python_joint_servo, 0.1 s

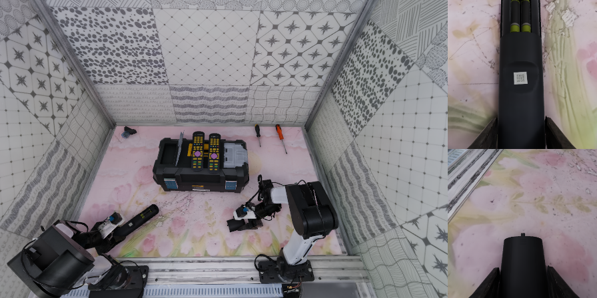R joints 8 101 36 -33 -52 -101, 184 -143 15, -20 77 -60, 97 25 0, 49. L joints 53 77 25 -47 34 107, 151 347 17, 37 -45 -81, -77 -64 0, 47. Camera -86 -51 896, 60 -4 -80, -3 -100 2
right.servo_j([0.135, 1.756, 0.634, -0.582, -0.915, -1.764])
right.gripper.move(0.049)
left.servo_j([0.922, 1.340, 0.435, -0.822, 0.602, 1.866])
left.gripper.move(0.047)

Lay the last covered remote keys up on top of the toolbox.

right.gripper.move(0.030)
left.servo_j([0.913, 1.245, 0.520, -1.001, 0.608, 1.866])
left.gripper.move(0.030)
